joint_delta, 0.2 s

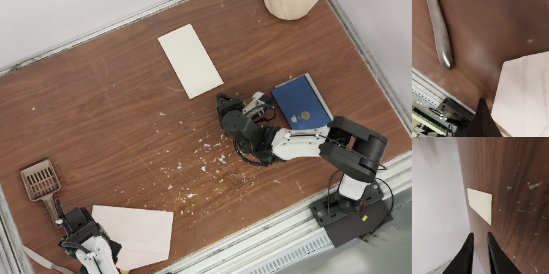R joints 40 99 42 26 37 109, 388 -110 81, 87 -1 -49, -49 2 -87, 24. L joints 10 71 31 -60 -10 -31, 116 358 17, -20 15 -97, 62 -74 -24, 0. Camera -50 149 1398, 26 -13 -96, -43 -90 0

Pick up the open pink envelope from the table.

L499512489509510501500
